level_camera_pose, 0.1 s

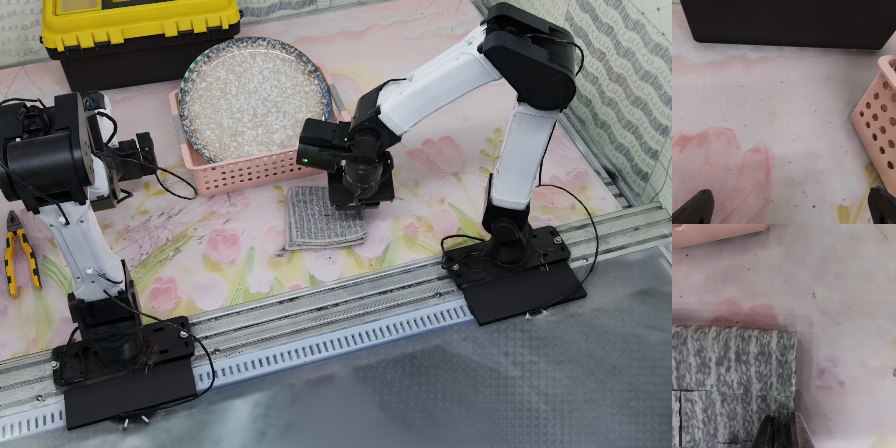R 35 960 842, -4 95 32, 100 1 10, 12. L -369 922 934, -1 49 87, 99 -14 9, 89. Camera 986, 0 77 64, 100 0 0
R509740461496595532600501510012 L408730483499549587599486509089

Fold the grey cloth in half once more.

R510741461498595532600499510000
